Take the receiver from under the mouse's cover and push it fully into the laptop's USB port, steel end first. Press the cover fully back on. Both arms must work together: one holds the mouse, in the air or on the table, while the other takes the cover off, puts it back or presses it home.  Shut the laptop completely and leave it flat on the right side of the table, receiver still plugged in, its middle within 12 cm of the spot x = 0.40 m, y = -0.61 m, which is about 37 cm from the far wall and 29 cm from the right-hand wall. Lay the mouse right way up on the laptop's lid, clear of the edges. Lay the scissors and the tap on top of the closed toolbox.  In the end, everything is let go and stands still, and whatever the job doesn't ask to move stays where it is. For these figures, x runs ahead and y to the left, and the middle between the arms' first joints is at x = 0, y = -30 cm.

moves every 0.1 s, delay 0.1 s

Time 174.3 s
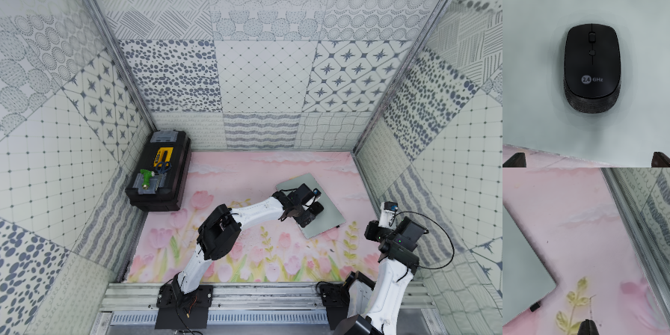C551 R623688338518565574597501476000 L562706357547583531554501416085

L494462492504500493500
L497459494505500492500
L498459496505500491500
L499463496504500492500
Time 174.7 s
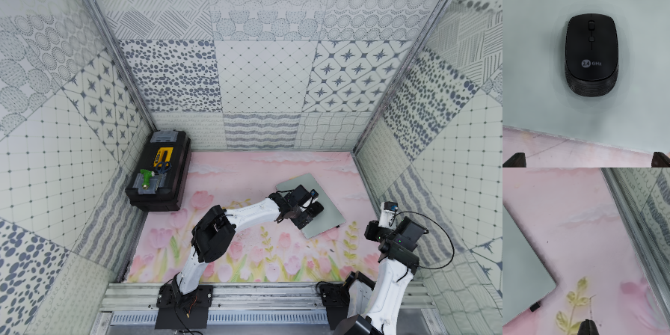C551 R623688338518565574597501476000 L558704354547583531554501416085

L500464497504500492500
L500465497504500492500
L499466496504500492500
L501465497504500492500
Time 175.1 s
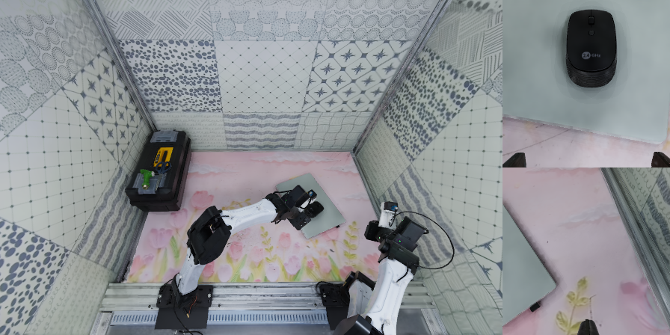C551 R623688338518565574597501476000 L555703353547583531554501416085

L504466499504500492500
L506467500504500492500
L506469500504500492500
L506469500504500492500
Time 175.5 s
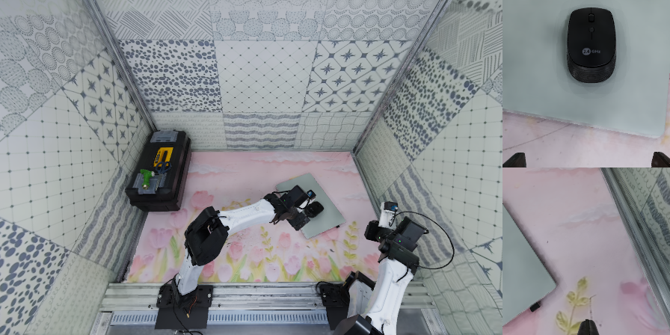C551 R623688338518565574597501476000 L555702352547583531554501416085

L506469500504500492500
L506472500504500493500
L505481501502500495500
L503493501
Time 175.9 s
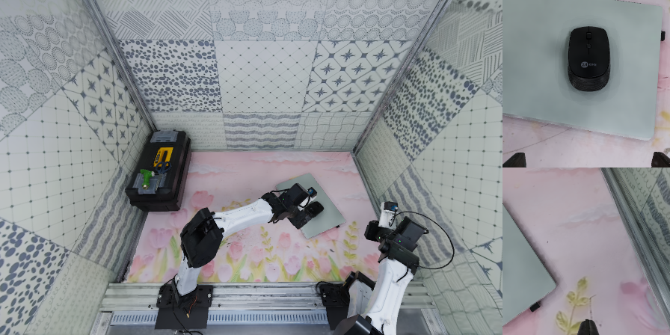C551 R623688338518565574597501476000 L555695352551579533554501416085

L502500501
L502501501
L502501501
L502501501
L501501501
L501503501
